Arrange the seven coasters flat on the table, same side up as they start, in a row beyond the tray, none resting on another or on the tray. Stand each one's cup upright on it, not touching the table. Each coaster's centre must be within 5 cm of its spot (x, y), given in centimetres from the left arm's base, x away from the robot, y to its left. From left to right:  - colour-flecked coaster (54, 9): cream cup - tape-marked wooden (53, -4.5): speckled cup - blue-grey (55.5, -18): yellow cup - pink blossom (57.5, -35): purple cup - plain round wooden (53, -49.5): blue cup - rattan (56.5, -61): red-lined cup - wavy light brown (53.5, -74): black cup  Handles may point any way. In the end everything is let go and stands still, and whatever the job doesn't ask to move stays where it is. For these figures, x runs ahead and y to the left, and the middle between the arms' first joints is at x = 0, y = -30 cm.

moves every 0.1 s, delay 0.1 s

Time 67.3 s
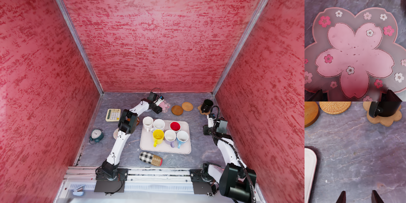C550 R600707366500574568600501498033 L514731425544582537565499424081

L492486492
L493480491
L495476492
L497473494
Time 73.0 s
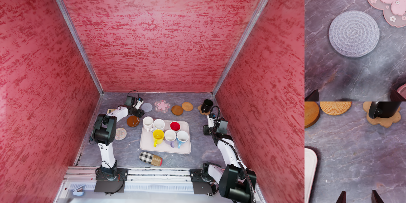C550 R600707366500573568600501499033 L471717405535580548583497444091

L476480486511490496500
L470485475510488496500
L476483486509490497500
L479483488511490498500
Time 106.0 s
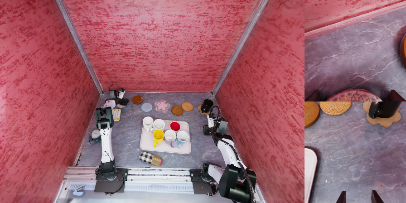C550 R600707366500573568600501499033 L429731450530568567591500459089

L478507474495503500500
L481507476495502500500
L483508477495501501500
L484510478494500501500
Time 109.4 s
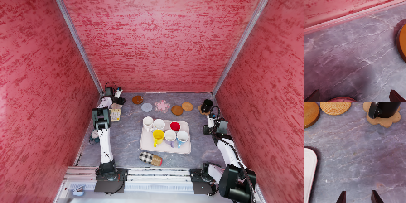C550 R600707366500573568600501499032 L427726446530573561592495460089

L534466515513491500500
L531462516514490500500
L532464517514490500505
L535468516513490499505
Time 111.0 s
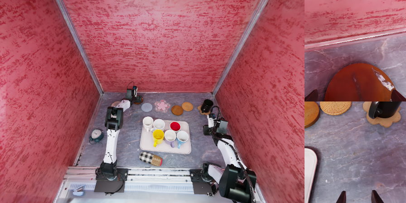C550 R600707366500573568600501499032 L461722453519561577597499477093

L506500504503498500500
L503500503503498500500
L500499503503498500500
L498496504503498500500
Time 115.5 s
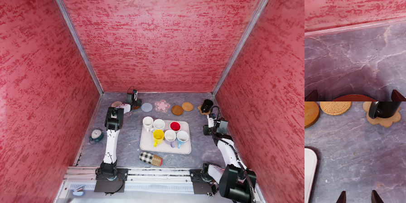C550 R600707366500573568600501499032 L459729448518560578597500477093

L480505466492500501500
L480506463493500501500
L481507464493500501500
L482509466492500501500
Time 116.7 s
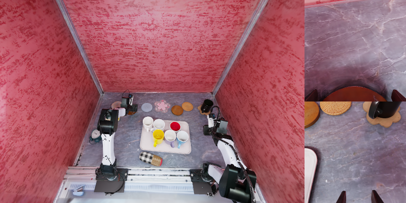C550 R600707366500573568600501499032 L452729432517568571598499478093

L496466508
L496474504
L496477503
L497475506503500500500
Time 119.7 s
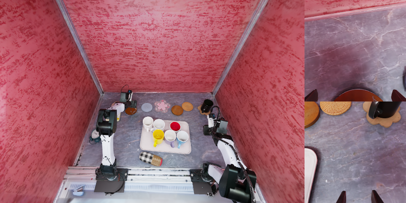C550 R600707366500573568600501499032 L451719433516571569598500478091

L530460454495519501480
L532466454495519501486
L533479454492519501492
L526496461491516501500
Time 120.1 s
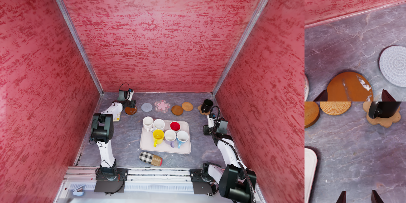C550 R600707366500573568600501499032 L456705422523571567594501466069

L525499460490516501485
L525497458491516501485
L529491453492518502492
L526489461494516501500
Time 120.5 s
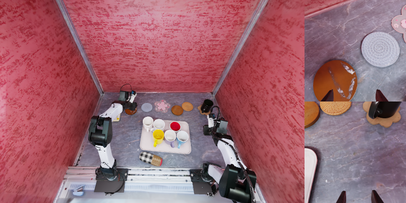C550 R600707366500573568600501499032 L462703412530575559589500454054

L526490460494516501486
L526494457493517501486
L528496451491518502492
L524496458492516501500
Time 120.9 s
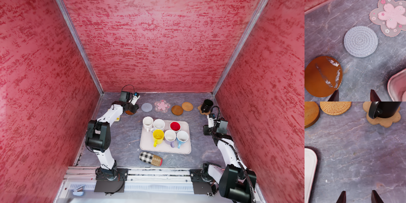C550 R600707366500573568600501499032 L468698403536577552582501443041

L523497460493515501490
L520502461493514502490
L521504461493514502495
L520503464494513501500
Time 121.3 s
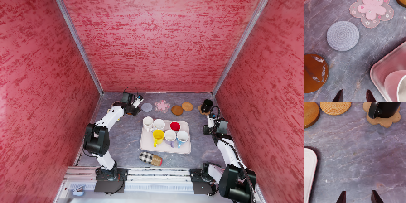C550 R600707366500573568600501499032 L474697394540580545574501433031

L516502469494511501500
L513501474495509500500
L511502477495508500500
L510504478496507500500
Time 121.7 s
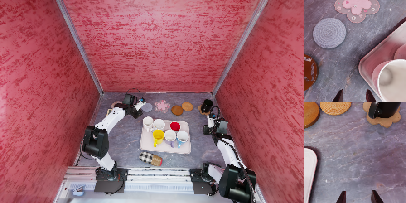C550 R600707366500573568600501499032 L478697388542582540569501427031

L510505479496507500500
L510505480496507500500
L510503481496507500500
L510503482496506499500
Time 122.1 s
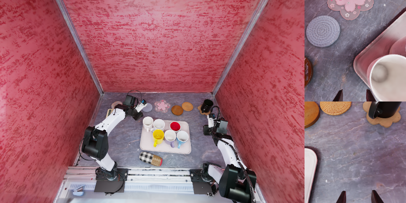C550 R600707366500573568600501499032 L479698385542582538566501425031

L508502484496506499500
L507501486496505499500
L506500488497504499500
L506500488497504499500
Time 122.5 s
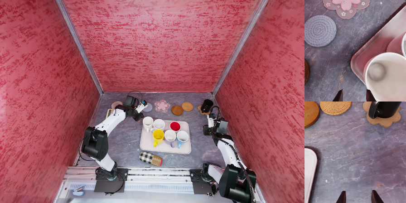C550 R600707366500573568600501499032 L480698383543583537565501424031

L506500488497504499500
L506500488497504499500
L505500490497503499500
L503501493497502499500
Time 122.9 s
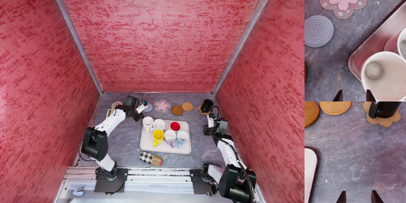C550 R600707366500573568600501499032 L481698382544583535563500422031

L501502496
L500501498
hold
hold
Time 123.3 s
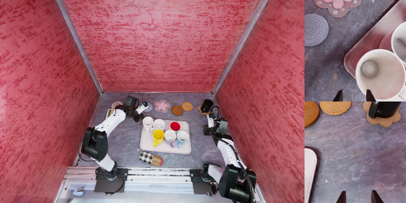C550 R600707366500573568600501499032 L482698380545583532562497421031

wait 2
L502505503
L505509504
L509519507
L514527510
L514533513
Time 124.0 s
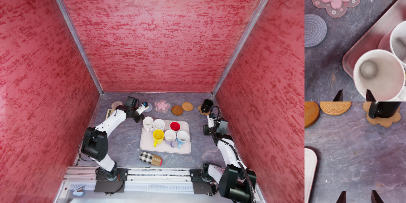C550 R600707366500573568600501499032 L483700380545583532561497421031

L512533515
L508527515502497500500
L507521515503496500500
L504514513503497500500
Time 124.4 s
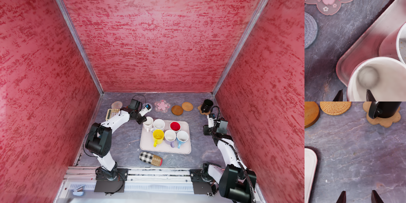C550 R600707366500573568600501499032 L487708381546584530559496420031

L502510511502497501500
L500509509501497501482
L500510508500497501482
L499511507500497501485
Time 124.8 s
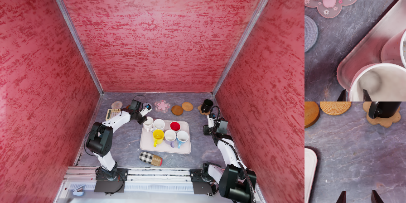C550 R600707366500573568600501499032 L488709382547583532559497420019

L499511506500497501494
L499513505499497502495
L498514504499497502500
L498514504499497502493
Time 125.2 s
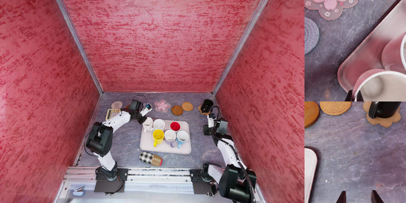C550 R600707366500573568600501499032 L488709383547582533560498420008

L498514505499497502493
L498509504499497502494
L498503504499497502494
L498488504499497502494
L498474504499497502494
L499469504499497502494
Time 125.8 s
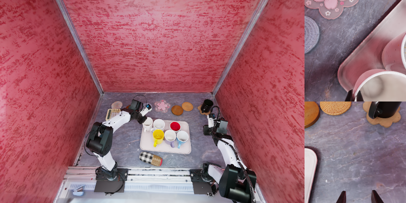C550 R600707366500573568600501499032 L488709383546583532560498420007

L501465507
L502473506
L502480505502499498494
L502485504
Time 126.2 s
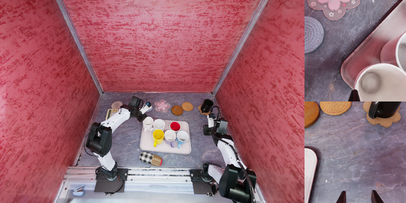C550 R600707366500573568600501499032 L487703383544584531561498421000

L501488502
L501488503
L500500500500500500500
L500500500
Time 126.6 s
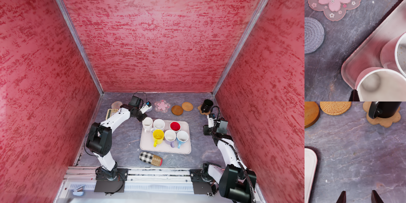C550 R600707366500573568600501499032 L487703383544584531561498421000

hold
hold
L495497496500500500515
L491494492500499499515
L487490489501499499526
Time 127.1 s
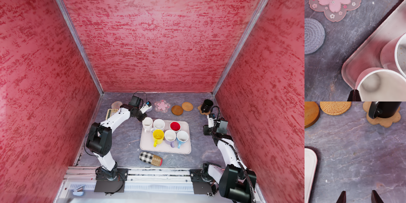C550 R600707366500573568600501499032 L487702383544584531561498421009

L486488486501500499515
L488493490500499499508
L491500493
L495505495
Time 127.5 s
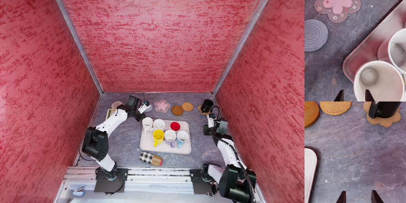C550 R600707366500573568600501499032 L485697381545583534562499421029

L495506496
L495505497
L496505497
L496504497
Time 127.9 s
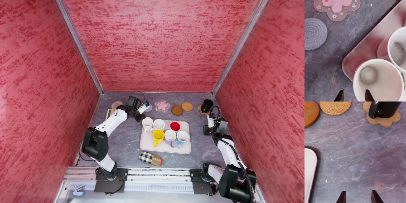C550 R600707366500573568600501499032 L484698380545583533562498422029

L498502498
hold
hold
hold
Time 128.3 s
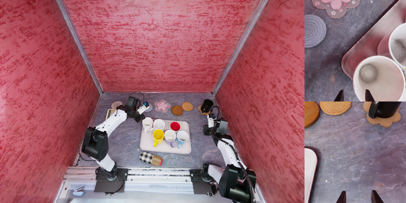C550 R600707366500573568600501499032 L484699380545583532562497421029

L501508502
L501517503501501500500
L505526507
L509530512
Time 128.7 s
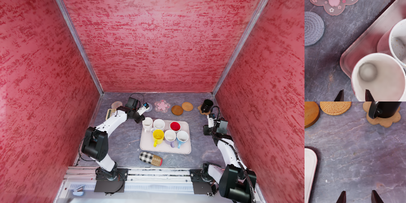C550 R600707366500573568600501499032 L483702378544584531561497421029

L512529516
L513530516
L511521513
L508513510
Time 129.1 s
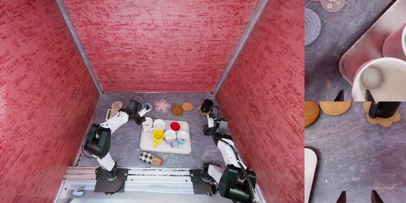C550 R600707366500573568600501499032 L484709381545583532561497421029

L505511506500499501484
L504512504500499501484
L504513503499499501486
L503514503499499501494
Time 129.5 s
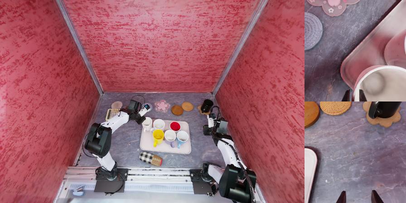C550 R600707366500573568600501499032 L485709383546582534561498421012

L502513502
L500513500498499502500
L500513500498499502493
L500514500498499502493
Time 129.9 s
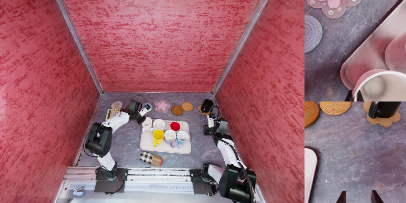C550 R600707366500573568600501499032 L486709383547581534561499420008

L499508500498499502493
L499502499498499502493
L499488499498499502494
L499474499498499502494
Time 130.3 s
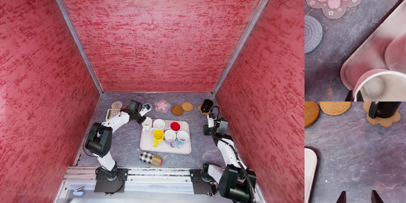C550 R600707366500573568600501499032 L486709383547581534561499420008

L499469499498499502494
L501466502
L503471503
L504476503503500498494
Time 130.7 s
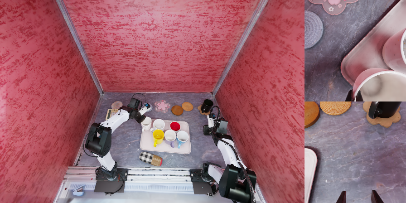C550 R600707366500573568600501499032 L485706382543585531561497421007

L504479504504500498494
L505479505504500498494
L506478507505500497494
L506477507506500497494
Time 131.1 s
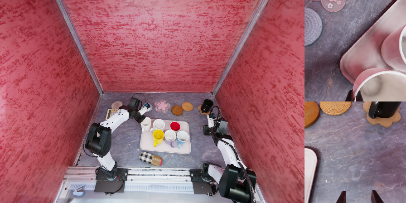C550 R600707366500573568600501499032 L485706381542586529562496421007

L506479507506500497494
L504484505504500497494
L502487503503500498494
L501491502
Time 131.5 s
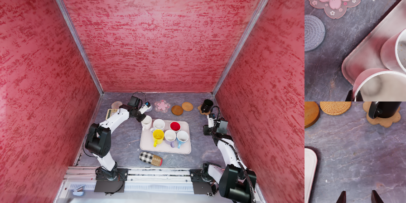C550 R600707366500573568600501499032 L486702383544584531561498421007

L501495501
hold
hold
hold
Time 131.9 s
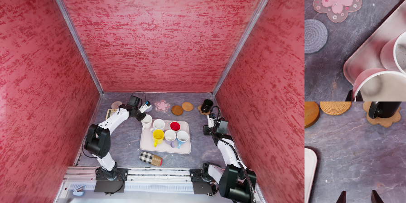C550 R600707366500573568600501499032 L486700383544583533561499421007

hold
L493500504500497499494
L486500509500494499494
L475498516500489500494
L465497522500485500494
L463497524500484500494
L460499525500483501494
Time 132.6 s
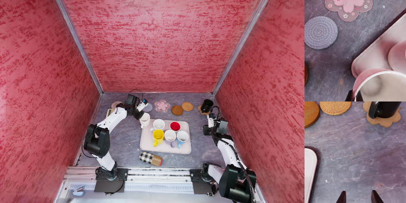C550 R600707366500573568600501499032 L480698387542583537568498427007

L459502525499482501494
L460505524498482502494
L458507526497481502494
L457511526496481502494
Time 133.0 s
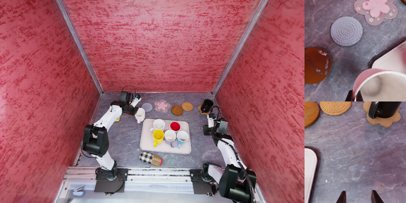C550 R600707366500573568600501499032 L469694395537581546580498440007

L458513524496481502494
L456513523496481503494
L455512524496480503494
L457511524496481502494
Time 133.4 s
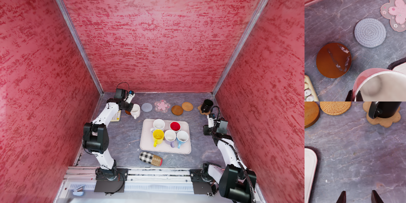C550 R600707366500573568600501499032 L457693402528581551589498455007

L455511525496480502494
L454512524496480502494
L456513523496481502494
L454513523496480502494
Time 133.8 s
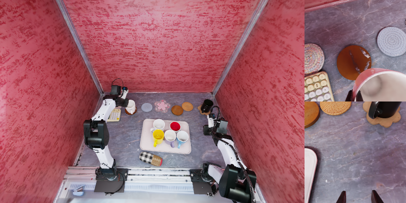C550 R600707366500573568600501499032 L445692410519581555596497471007

L454513523496480502494
L455513522496480502494
L454513522496480502494
L452513522495479502494
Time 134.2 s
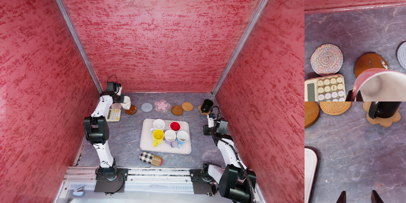C550 R600707366500573568600501499032 L434691418509581558599497488007

L453514521495480502494
L452514521495479502494
L451515519495479502494
L453516518495479502494
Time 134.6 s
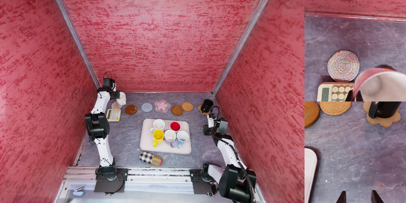C550 R600707366500573568600501499032 L422689426499581559600496506007

L454520516494480502494
L454525515494480502494
L465533508494485502494
L476540501493489502494
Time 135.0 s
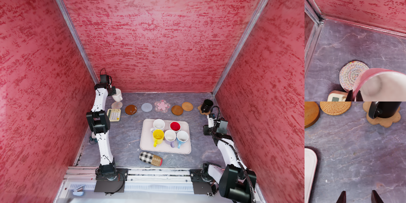C550 R600707366500573568600501499032 L411689434490581558597495522007

L485544496493493502494
L489546498495495502494
L489545500496496503494
L489538502499497503494
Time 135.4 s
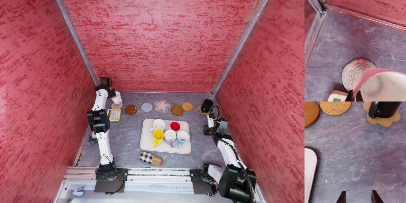C550 R600707366500573568600501499032 L409699432489584553596496527007

L488528505502497504494
L488526506502497504494
L488517505502497504494
L488509505502497504494
